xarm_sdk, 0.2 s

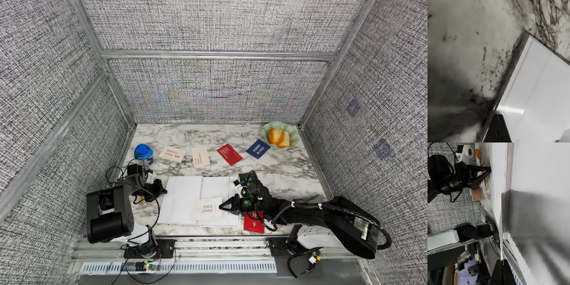R 140 -1 94, 6 91 -40, -2 -40 -92, 1. L 247 279 19, 27 -51 -82, 33 -75 57, 0. Camera -141 52 868, 64 -2 -77, -2 -100 2
right.set_servo_cartesian([140.0, -0.8, 93.8, -113.6, -0.3, -3.8])
right.set_gripper_position(6)
left.set_servo_cartesian([246.7, 279.3, 18.7, 144.9, -2.1, 25.0])
left.set_gripper_position(0)

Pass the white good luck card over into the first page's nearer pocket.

right.set_servo_cartesian([143.8, 4.1, 91.3, -114.6, 0.2, -4.7])
right.set_gripper_position(0)
left.set_servo_cartesian([238.8, 277.4, 14.8, 145.8, -0.3, 25.0])
